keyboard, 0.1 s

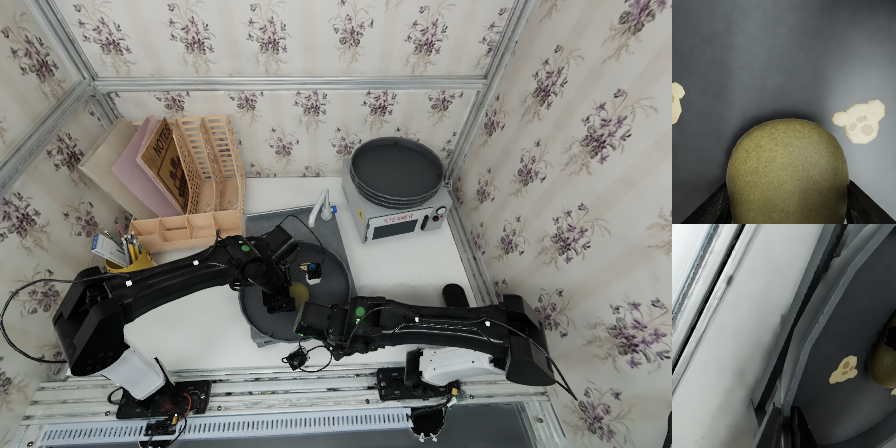R -5 733 257, -23 91 34, -54 -41 73, 5. L -104 737 350, 30 95 9, 23 2 -97, 68. Camera 844, 2 78 62, 100 -2 0

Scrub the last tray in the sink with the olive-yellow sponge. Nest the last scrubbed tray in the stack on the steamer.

R> x5 L> d13 s7 k1 x40
